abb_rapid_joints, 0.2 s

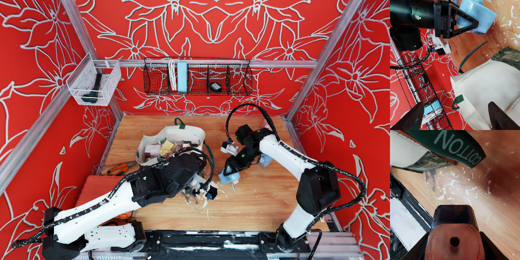R joints 25 99 80 -69 -30 -6, 254 -92 142, -18 48 -86, 48 -72 -50, 57. L joints -62 62 67 -42 -25 85, 200 55 296, 70 -45 -56, -35 47 -81, 78. Camera -135 67 880, 65 0 -76, 0 -100 0
T_ROB_R: MoveAbsJ [25.0,99.2,80.5,-69.4,-30.1,-6.2], vmax, fine, tool0;
T_ROB_R: g_MoveTo 56.6;
T_ROB_L: MoveAbsJ [-61.7,61.6,66.7,-42.2,-25.0,84.6], vmax, fine, tool0;
T_ROB_L: g_MoveTo 78.1;

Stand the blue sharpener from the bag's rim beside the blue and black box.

T_ROB_R: MoveAbsJ [22.6,106.1,87.3,-76.1,-23.5,-18.2], vmax, fine, tool0;
T_ROB_R: g_MoveTo 16.7;
T_ROB_L: MoveAbsJ [-56.7,64.0,72.3,-46.5,-24.1,77.6], vmax, fine, tool0;
T_ROB_L: g_MoveTo 77.2;
